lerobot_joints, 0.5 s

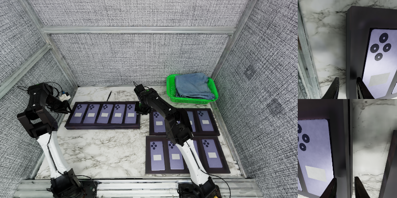R joints 33 142 127 -60 -10 35, 436 15 60, 12 27 -95, 0 -96 -28, 27. L joints 31 150 142 -85 14 29, 437 520 56, 7 -23 -97, 3 -97 24, 30. Camera -47 -58 800, 64 2 -77, 3 -100 0
{"right_j1.pos": 32.6, "right_j2.pos": 142.0, "right_j3.pos": 126.7, "right_j4.pos": -60.2, "right_j5.pos": -9.6, "right_j6.pos": 34.9, "right_grip.pos": 30, "left_j1.pos": 31.2, "left_j2.pos": 150.2, "left_j3.pos": 142.0, "left_j4.pos": -85.4, "left_j5.pos": 13.9, "left_j6.pos": 29.4, "left_grip.pos": 32}

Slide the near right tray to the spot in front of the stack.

{"right_j1.pos": 32.5, "right_j2.pos": 141.8, "right_j3.pos": 127.7, "right_j4.pos": -62.2, "right_j5.pos": -9.2, "right_j6.pos": 34.2, "right_grip.pos": 31, "left_j1.pos": 30.7, "left_j2.pos": 148.8, "left_j3.pos": 141.8, "left_j4.pos": -85.3, "left_j5.pos": 15.1, "left_j6.pos": 29.5, "left_grip.pos": 32}
